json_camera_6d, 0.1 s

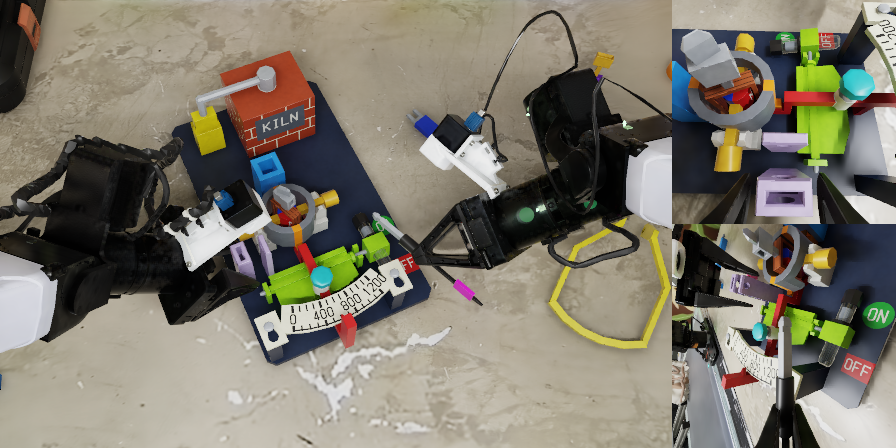R 92 30 672, -80 36 49, 48 -12 87, 11. L -104 45 712, 63 7 77, 43 80 -42, 47. Camera 709, 2 -46 -89
{"right": {"position": [0.092, 0.030, 0.672], "rotation": [-0.371, -0.925, 0.078, 0.480, -0.119, 0.869], "gripper": 0.011}, "left": {"position": [-0.104, 0.045, 0.712], "rotation": [0.646, -0.598, -0.474, 0.427, 0.799, -0.424], "gripper": 0.047}}

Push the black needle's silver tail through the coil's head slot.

{"right": {"position": [0.092, 0.030, 0.672], "rotation": [-0.371, -0.926, 0.078, 0.479, -0.119, 0.870], "gripper": 0.000}, "left": {"position": [-0.104, 0.046, 0.714], "rotation": [0.653, -0.590, -0.475, 0.422, 0.804, -0.418], "gripper": 0.048}}
